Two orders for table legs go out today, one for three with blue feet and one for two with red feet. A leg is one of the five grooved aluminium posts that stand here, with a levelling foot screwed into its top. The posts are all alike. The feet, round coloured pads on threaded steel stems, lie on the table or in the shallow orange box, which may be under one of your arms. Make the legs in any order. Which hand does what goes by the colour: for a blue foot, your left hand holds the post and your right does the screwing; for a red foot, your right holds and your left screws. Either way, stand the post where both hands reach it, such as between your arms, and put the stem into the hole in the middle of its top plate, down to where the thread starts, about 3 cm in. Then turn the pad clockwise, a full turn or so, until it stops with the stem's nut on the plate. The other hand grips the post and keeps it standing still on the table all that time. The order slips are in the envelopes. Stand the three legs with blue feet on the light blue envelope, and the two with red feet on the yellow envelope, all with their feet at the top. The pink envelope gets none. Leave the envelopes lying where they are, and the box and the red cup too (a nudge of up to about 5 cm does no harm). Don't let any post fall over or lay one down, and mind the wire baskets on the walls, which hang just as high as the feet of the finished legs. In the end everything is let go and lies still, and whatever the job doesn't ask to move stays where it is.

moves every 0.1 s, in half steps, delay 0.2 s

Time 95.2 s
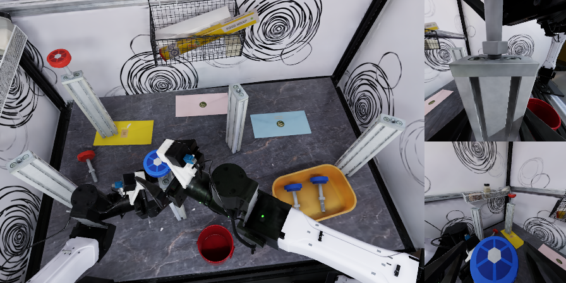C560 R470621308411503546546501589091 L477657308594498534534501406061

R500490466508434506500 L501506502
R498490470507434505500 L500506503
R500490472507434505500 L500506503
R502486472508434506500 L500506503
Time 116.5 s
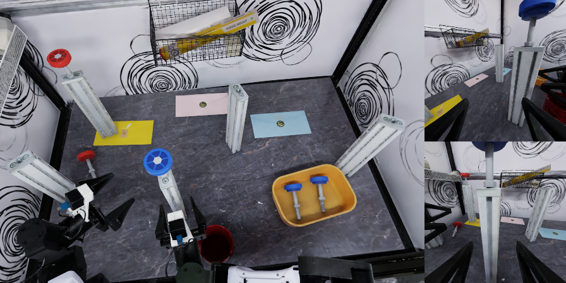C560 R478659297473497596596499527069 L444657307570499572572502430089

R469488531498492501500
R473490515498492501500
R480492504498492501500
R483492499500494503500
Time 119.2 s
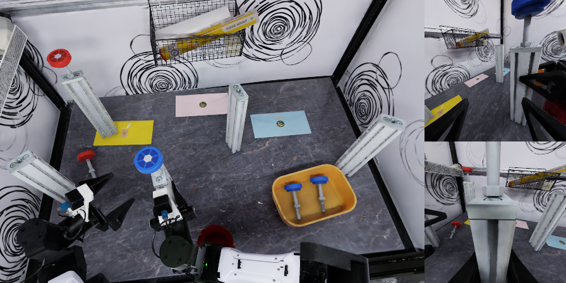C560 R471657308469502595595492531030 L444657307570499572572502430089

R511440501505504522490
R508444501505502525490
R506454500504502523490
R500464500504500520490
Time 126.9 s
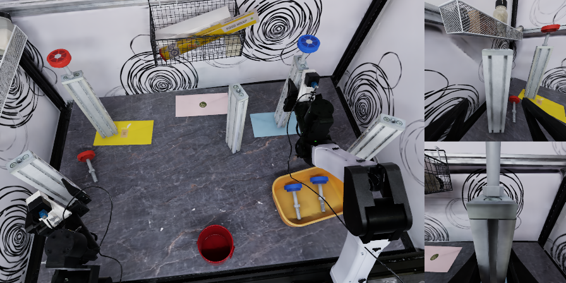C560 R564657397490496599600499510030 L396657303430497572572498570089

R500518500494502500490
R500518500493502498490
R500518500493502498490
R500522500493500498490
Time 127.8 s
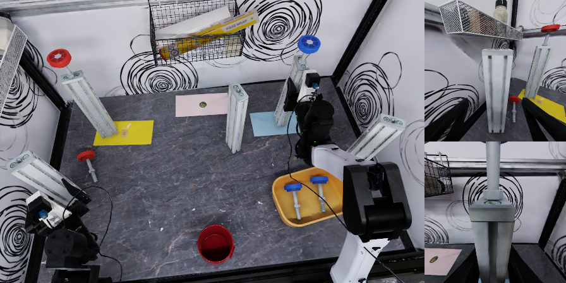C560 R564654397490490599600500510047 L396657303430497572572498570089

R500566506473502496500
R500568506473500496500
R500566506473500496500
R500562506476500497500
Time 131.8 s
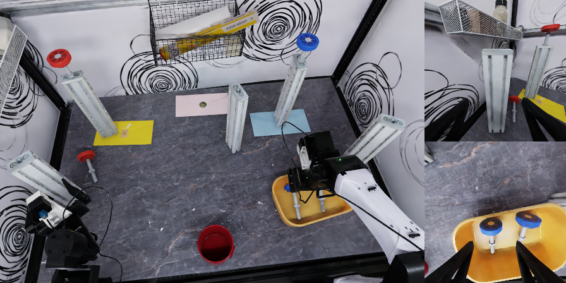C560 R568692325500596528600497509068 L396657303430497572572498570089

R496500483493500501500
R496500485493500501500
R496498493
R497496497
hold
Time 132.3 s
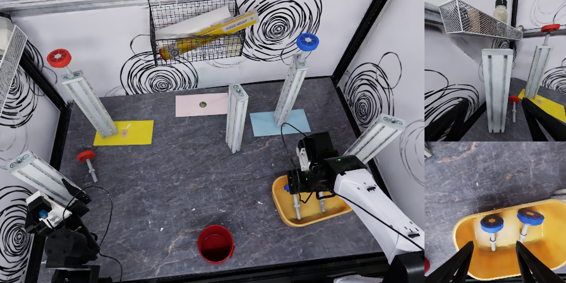C560 R568693323500597525600498509068 L396657303430497572572498570089

hold
hold
hold
hold
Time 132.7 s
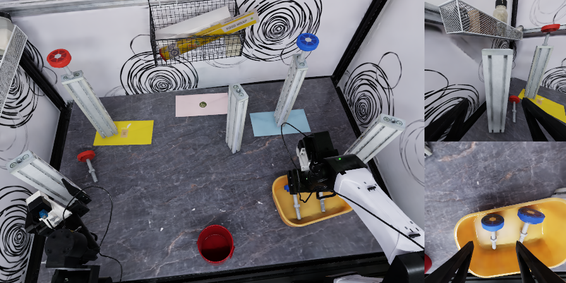C560 R568692323500597524600498509068 L396657303430497572572498570089

R495524507502498499500 L484500521
R490550513502496499500 L471502543
R490572519 L456498560
R493586516500496500500 L459474566511506501500
R495576519 L465442561524510503500
R498564523507498502500 L471422558531510506500
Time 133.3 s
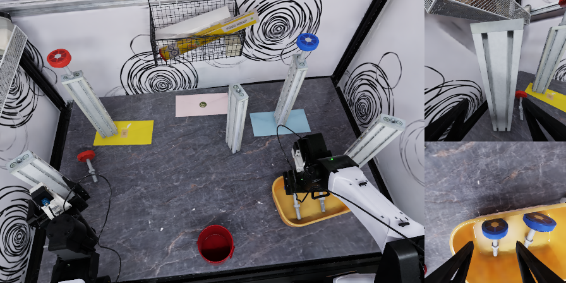C560 R566699324500598522599498511068 L390667308427508568569506573089

R497548521508498501500 L477420548532510507500
R499538517507498502500 L484434540526510507500
R501524510 L493444526522508505500
R503516503 L500448518519506505500
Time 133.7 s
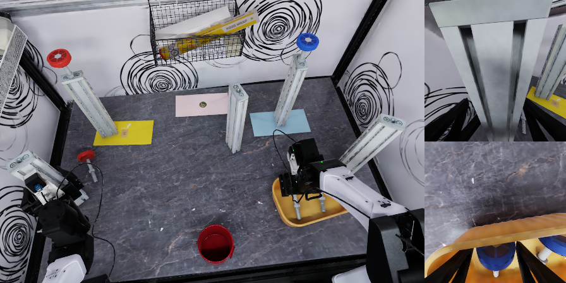C560 R566708326499598522599498511068 L384665315428507569569505572089

R504512499 L502452514517506504500
R504510499 L502456512517504504500
R504510499 L501460510515504503500
R503510497 L499462508514504504500
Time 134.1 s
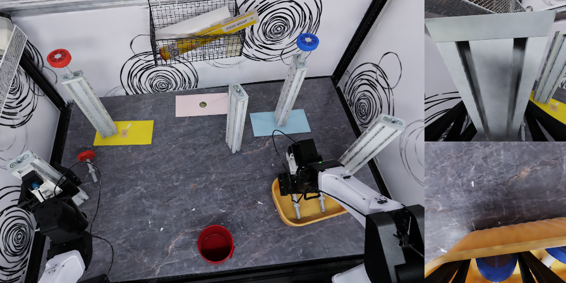C560 R565710328499597524599499511068 L383663317429504570570503571089

R503508497502498499470 L501468507513502503460
R503506497500498497470 L501480504508502501460
R500504497499500498482 L500492503503500500469
R503504497499500498482 L501494502503502500479
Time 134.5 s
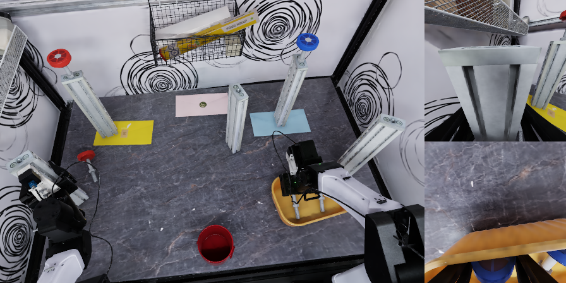C560 R565711328499597525599498511058 L383659318430499571571500570066

R503504497499500498481 L501494502503502500479
R503504497 L501494502503502500479
R503504497 L501494502
R503504497 L501494502
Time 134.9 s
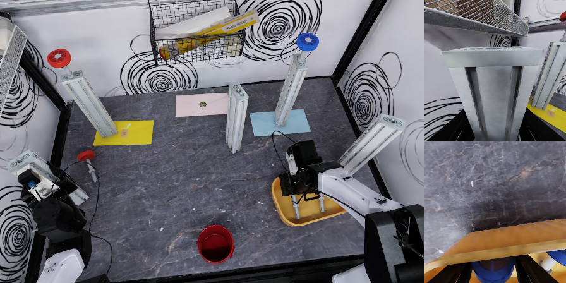C560 R565711328499597525599498511058 L383659318430499571571500570061

R502478496 L501476502
R502454496 L500458500
R502424496 L502442499
R503396500 L499426496
R501400504 L498426494509496505490
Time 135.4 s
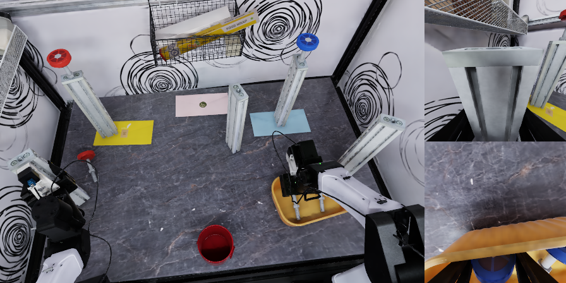C560 R565711327499597523599498511058 L383659318431501572572500569061

R502422499 L498428494515496508490
R504450489 L498426494521496509490
R505462488 L495426494523496509490
R503458495 L495426494523496509490
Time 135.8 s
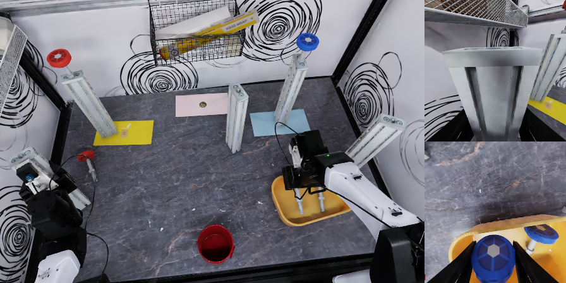C560 R565699328499597524599498512058 L384659318432509573573503568061

R501452502 L496426495525496511490
R501454504506500500490 L496426495525496511490
R501458504507500502490 L496432495522496510490
R501462504507500502490 L496444495521496509490
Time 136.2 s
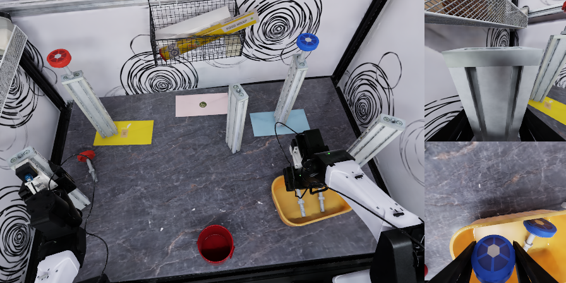C560 R565697327499598521599498512058 L384658318432509573573503568061

R498466504506500500490 L496462495514496507490
R500466506507500499490 L497480497509498505490
R500466506507500499490 L499490498
R502470506507500499490
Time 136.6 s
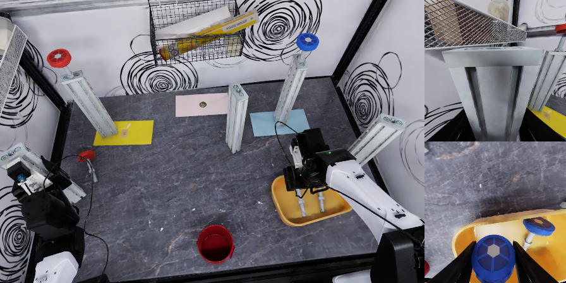C560 R565697326499598521599498512058 L384651318431501572572500569061

R503482503
R503496500 L501506502
L501508502
L501508502
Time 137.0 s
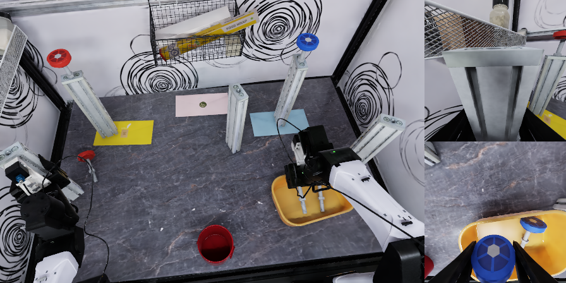C560 R565692327498597524599499512058 L383649318430498572572499570061

L501508502
L501508502
R486478499506492500490 L517498499497512500490
R472452495513486503490 L534488497497522500490
R454432492519476505490 L550488494496532498490
R441418489526468507490 L563494497494540500490
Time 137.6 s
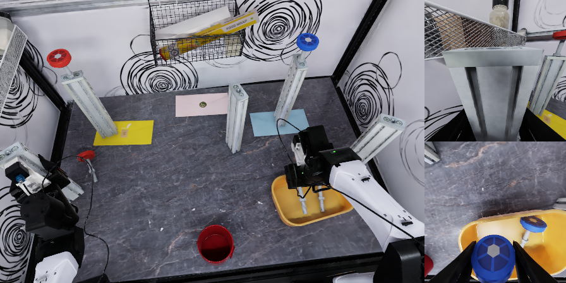C560 R565692327498597524599498513058 L384648318431497573573499569061

R448436491522472505490 L554512505490536498490
R447446490521470506490 L559528508486540496490
R443448488521468509490 L562536508483544496490
R451456491518472509490 L552536506486536496490
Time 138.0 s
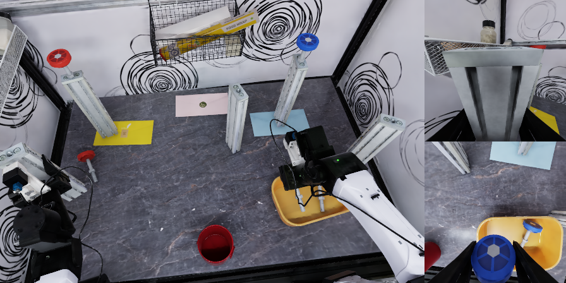C560 R557681325492593535596498527058 L391642316443492582582498557061

R444446492523470512490 L555534503488538495490
R437442493524466513490 L559538502486542496490
R441448498522470513490 L551542502486536496490
R435440500524468516490 L558542501488538495490
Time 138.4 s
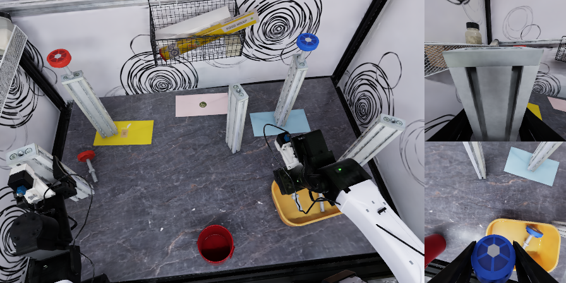C560 R551674322485590541591497540058 L398642315457493590590500543061

R430434501527466519490 L564542501488542495490
R436442502524470519490 L554542502486536493490
R432432500526468522490 L555540501488538495490
R426426499526466525490 L560538500488540495490
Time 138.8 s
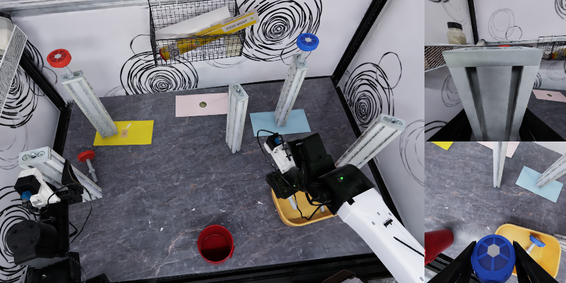C560 R543668320474586545584497554058 L406642315473494596596501527061

R433434501524470522490 L552538500488534495490
R428428501526466525490 L558538498488538495490
R425424498526464528490 L563538497488542495490
R433432498523468525490 L550538497486534493490
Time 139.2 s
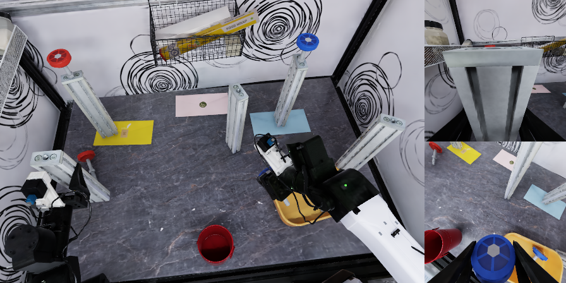C560 R536662319463580547577498564058 L412642314487494599599502513061

R428422498524464529490 L554538496486538493490
R421416496526462531490 L560538494486540493490
R431424495523466528490 L551536496488534492490
R424420493523464530490 L557534494488536492490
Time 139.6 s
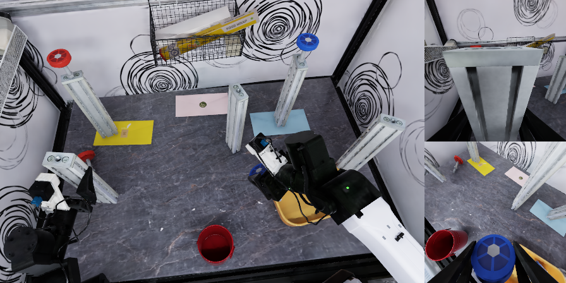C560 R528655317449573546566498575058 L420642313506495600600503495061

R421418493521460532490 L560534494486540493490
R431430495519466529490 L550534494486534493490
R424426493519462531490 L556534495486538493490
R419426490517458533490 L562532493486540493490
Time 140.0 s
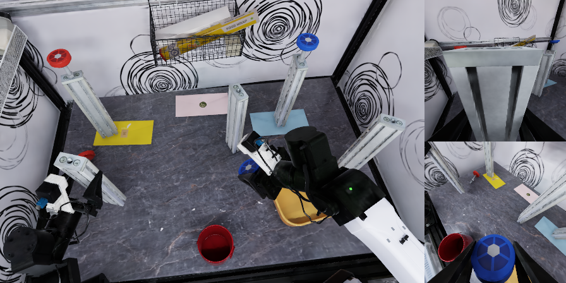C560 R520646316436564542554499584058 L428643312521495598598504479061

R428434492514464530490 L552528493489534493490
R426426489514460532490 L556526492489538493490
R423422486515458534490 L559524492491540495490
R433430488513464531490 L550524494491534495490
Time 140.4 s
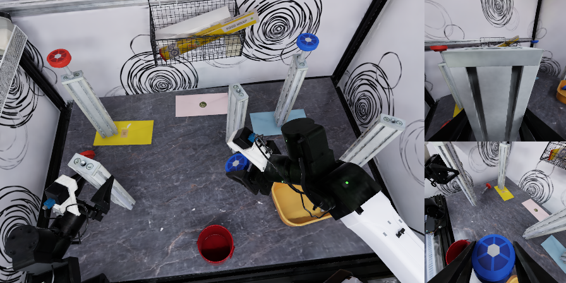C560 R513640315425556535542500591058 L434643311536497593593504465061

R427426485513460534490 L556526492488536495490
R426420481511456535490 L558524488488538495490
R437430485512462529490 L546524490488532495490
R434426480511458532490 L551522489491536495490
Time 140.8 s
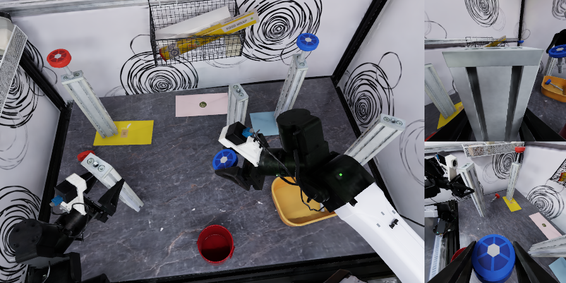C560 R504632313414546524527501596058 L442644310552498586586504448061

R431422477508454535490 L556522489489538496490
R439434481507462530490 L548522491489532496490
R438430479506458532490 L552524488486536496490
R438426473504456533490 L554522486489538496490
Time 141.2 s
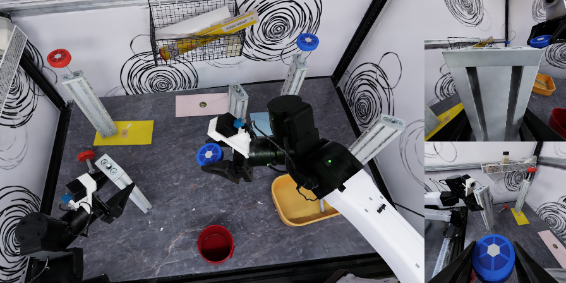C560 R496624312407535510511501599058 L450645309566498575575504435061

R448434478504462530490 L545520491489532496490
R445432475502458530490 L549522487487536497490
R442430471497454531490 L554520486487538497490
R451438476499462527490 L545520488487530497490
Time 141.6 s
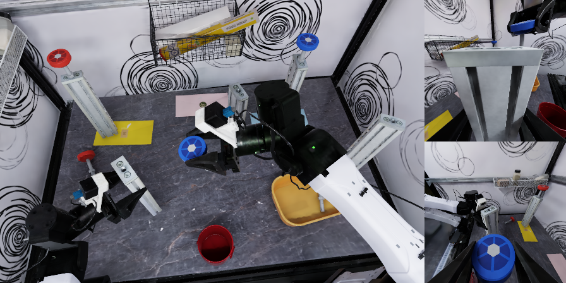C560 R488616311403524495495500600058 L457646308577498564564504423061

R447442471496458527490 L547522487487532497490
R445440468495454525490 L549524487490534498490
R451446473497462524490 L540524492489530499490
R447456468497460521490 L528540492486520499490
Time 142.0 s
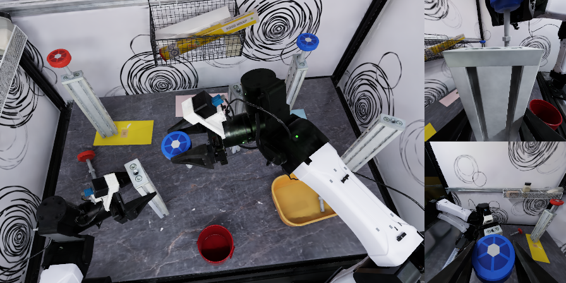C560 R480609309403514479479501598058 L464648306586498551551505414061

R444464464494460518490 L510548494487512497490
R454468473497466515490 L506544495487506497490
R458482472496472511490 L506560495480504498490
R463490474498476507490 L505564493477504498490
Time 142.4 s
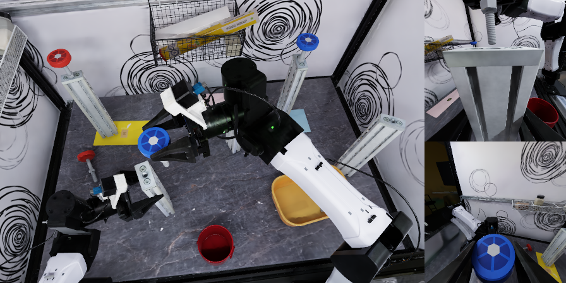C560 R471602306407504463463500593058 L468650306591497542542508410061

R472490479501480507490 L503558495477504498490
R480494485501486504490 L503552495475504498490
R491502492500490503490 L503542495476502499490
R495502497500494503490 L503540495477502498490
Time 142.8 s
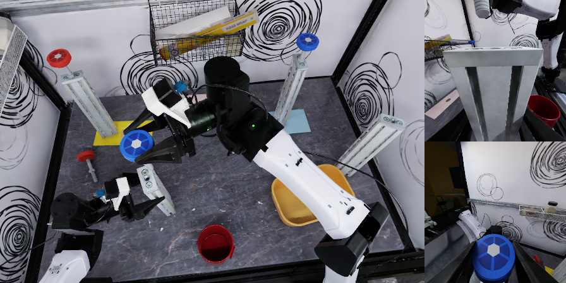C560 R466600303411501454454500589058 L469653306591497540541509409061

R494504500 L502540496475502498490
R494506500 L502540496475502498490
R490522498498488501490 L502544496475502498490
R486536496499484498490 L502540499477500498490
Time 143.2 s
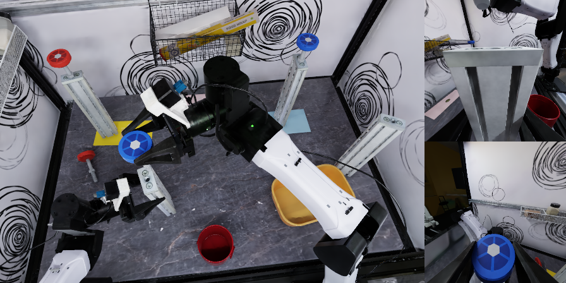C560 R466599302412500452452499588058 L469654306592497540540509409061

R485542494499482498490 L502534499483500499490
R489536493497486497490 L503524500486500499490
R496526493500486500490 L501518502489500499490
R502520493501488502490 L501516502492500499490
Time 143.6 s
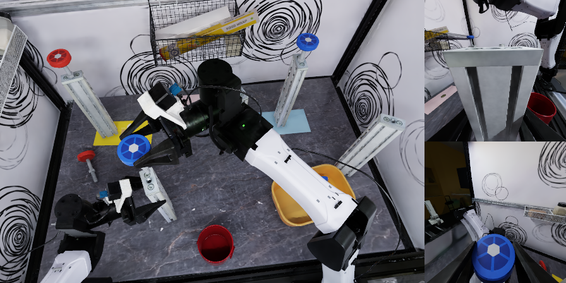C560 R464603302416500446446500584058 L469658305592499540540503408061

R500524494500488500490 L501516502492500499490
R499532498499488498490 L500516500492500499490
R497530503497490497490 L500512500494500500490
R497530503496492495490 L500510500
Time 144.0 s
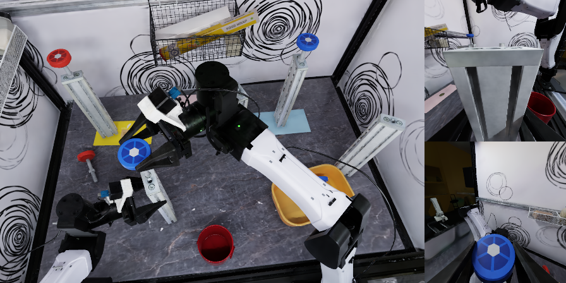C560 R465604301419499442442497581058 L469658305592499540540502408061

R498528501496492495490 L500510500
R500520500497494497490 L500510500494500500490
R500516503 L500510500494500500490
R500512503 L500508500
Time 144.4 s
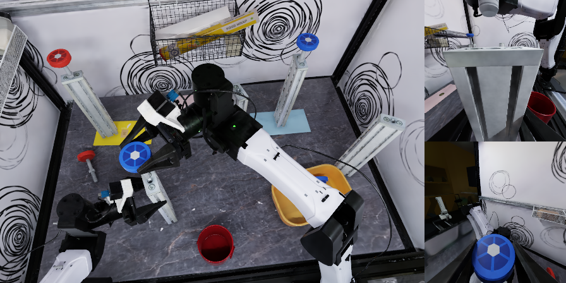C560 R464607301422499438438498578058 L469659305592499540540502408061

R498512504 L500508500
R498512504 L500508500
R498510504 L500508500
R498512504 L500508500
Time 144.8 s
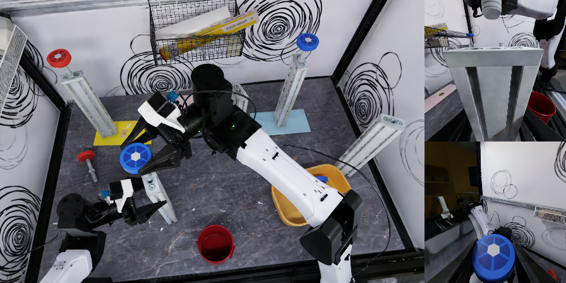C560 R465608301423499436436498577058 L469659305592499540540502408061

R498510504 L502508499
R498508504 L502508499
R498504504 L500508500
L500508500
L500506500
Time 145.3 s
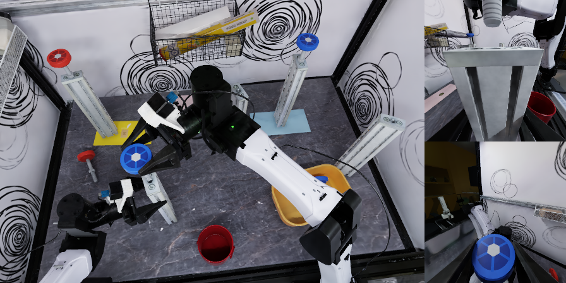C560 R464609301423499436436499577058 L469659305592499540540501408061

L502506499
L500506500
L500506500
L502506499
L502506499
L502506499
L500506497
L500506497
L500506497
L499506498
L500506500
L500506500
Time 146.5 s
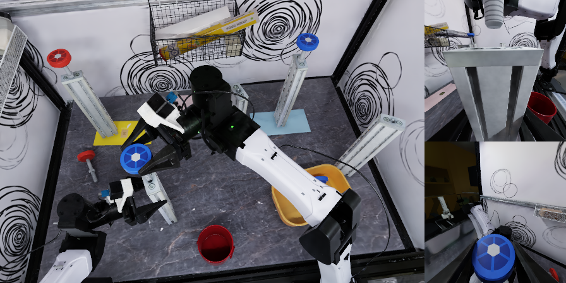C560 R464609301423499436436499577058 L469659306591499540540501409061

L500506500
R503506500 L500506500
R504514499 L500506500
R504514499 L500506500
R505508496 L500506497
R506496495505500506490 L499506498
R508494494505500506490 L500506500
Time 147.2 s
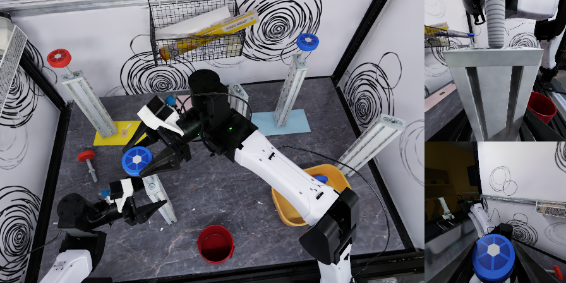C560 R464613302423500436436503577058 L469659306591499540540501409061

R508494494504500505490 L500506500
R509490492504500505490 L499506498
R509488489507500505490 L499506498
R509494489507500505490 L500506497
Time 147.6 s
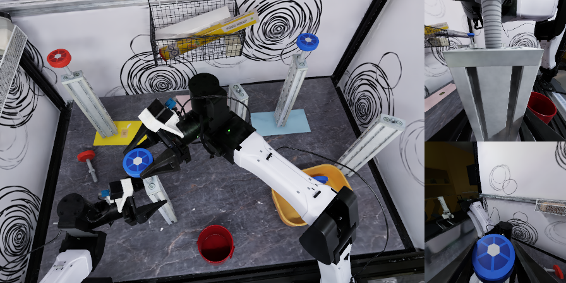C560 R463615302423500436436503577058 L469659306591499540540501409061

R509498489505500506490 L502506499
R509502492505500506490 L502504499
R511504491505500506490 L500506497
R512486490506500508490 L500506497
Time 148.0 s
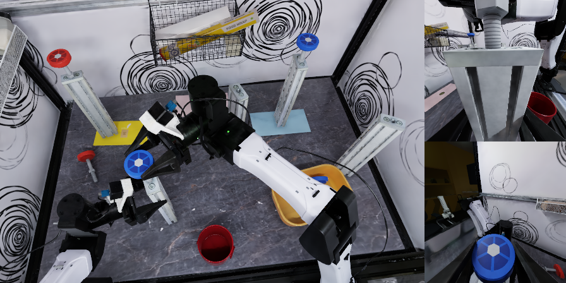C560 R463618302423500436436503577058 L469659306591499540540501409061

R511486488506500508490 L500506497
R509492489504500505490 L500506497
R508498491 L500506497
R509504492 L500506497
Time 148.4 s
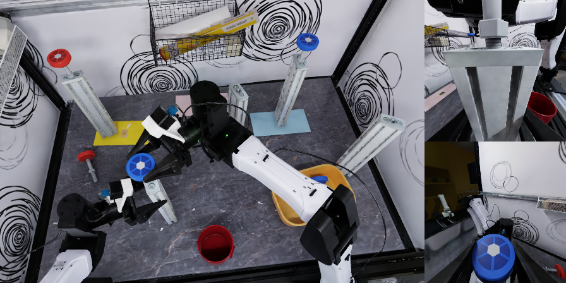C560 R464620302424499435435502576058 L469659306591499541541501409061

R508510494 L500504497
R506512495 L500504497
R505512496 L500504497
R505510496 L500506497
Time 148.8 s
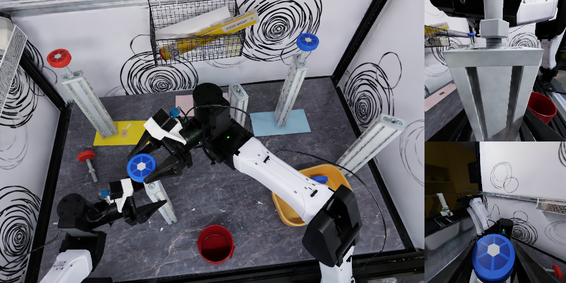C560 R464620302423499436436499577058 L469659306591499540540501409061

R505510496 L502504499
R503510495 L502504499
R503512495 L502504499
R505512496 L502504499
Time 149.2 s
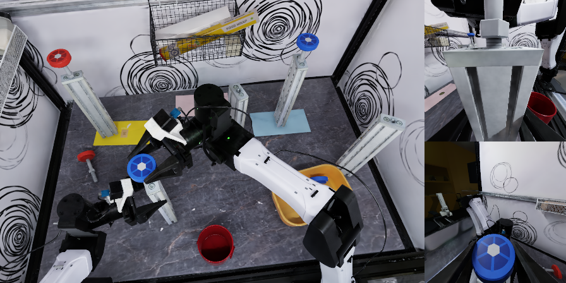C560 R464620301423499436436499577058 L469659306591499540540501409061

R503510497 L502504499
R503510497 L500504500
R503512497 L500506500
R497508505499516498490 L502504499
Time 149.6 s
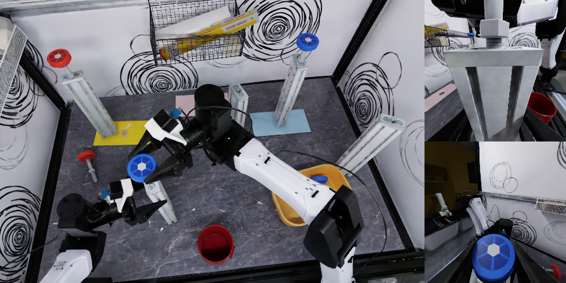C560 R464620301423499437437498577058 L469659306591499540540501409061

R492506515499532498490 L500504500
R491506518499546498490 L500506500
R493504519499552498490 L500506500
R494502518499556498490 L500506500
R497500521499558498490 L500506500
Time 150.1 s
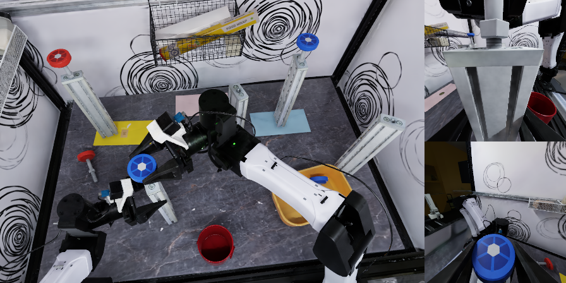C560 R464620302415499448448498585058 L469659306592499540540501408061

R498500523496560498490 L500506500
R499500524497562500490 L500504500
R502500524497562500490 L500504500
R503500526496564498490 L498506501
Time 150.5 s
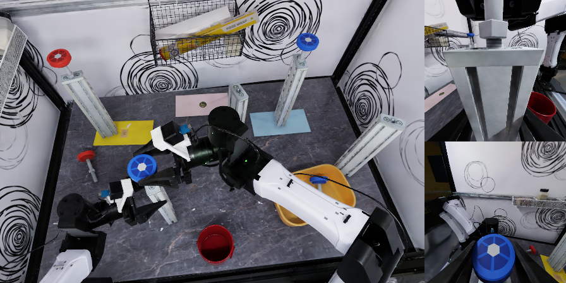C560 R464621302404499472472498596058 L469659305592499540540501408061

R505500527496564498490 L498506501
R508500528496564498490 L498506501
R509500526496564498490 L498506501
R511500525496566498490 L498506501
